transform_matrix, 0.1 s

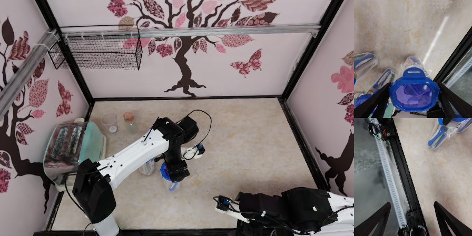R 35 -109 188, 14 47 -87, 95 -30 -1, 83. L 219 70 168, 1 -4 -100, -94 -34 1, 88. Camera -125 51 882, 64 1 -77, -1 -100 -2
right matrix: 0.266 0.953 0.142 0.035 0.831 -0.302 0.467 -0.109 0.489 -0.006 -0.873 0.188; gripper: 0.083
left matrix: 0.342 -0.940 0.007 0.219 -0.939 -0.342 -0.043 0.070 0.043 0.008 -0.999 0.168; gripper: 0.088

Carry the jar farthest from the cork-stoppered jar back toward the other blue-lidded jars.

right matrix: 0.266 0.953 0.143 0.035 0.831 -0.302 0.468 -0.109 0.489 -0.006 -0.872 0.188; gripper: 0.082
left matrix: 0.329 -0.943 0.049 0.220 -0.937 -0.332 -0.107 0.070 0.117 -0.011 -0.993 0.165; gripper: 0.078
